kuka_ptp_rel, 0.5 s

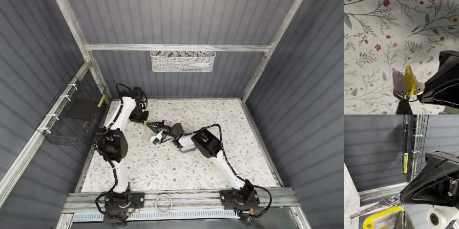R joints 44 151 93 80 -35 -76, 389 198 150, 17 94 31, -3 -31 95, 1. L joints -9 114 112 -84 5 2, 389 230 169, 6 -10 -99, -19 -98 9, 2. Camera -119 67 876, 63 -2 -78, -3 -100 1

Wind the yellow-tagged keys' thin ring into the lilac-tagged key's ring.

R: PTP_REL {A1 0.00, A2 -0.34, A3 -0.40, A4 -0.29, A5 -0.16, A6 -0.22}
R: GRIP(0.0)
L: PTP_REL {A1 0.15, A2 0.26, A3 0.39, A4 -0.08, A5 0.00, A6 0.15}
L: GRIP(0.0)
